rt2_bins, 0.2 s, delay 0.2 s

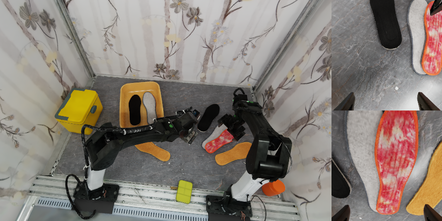R 334 -308 89, 6 5 -100, -72 -69 -8, 90. L 306 -103 118, 47 -41 -78, -62 -78 3, 78. Camera -116 -13 892, 57 4 -82, 9 -100 2

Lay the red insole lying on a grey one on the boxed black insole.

0 122 102 122 131 138 112 2 128 89 118 127 126 114 52
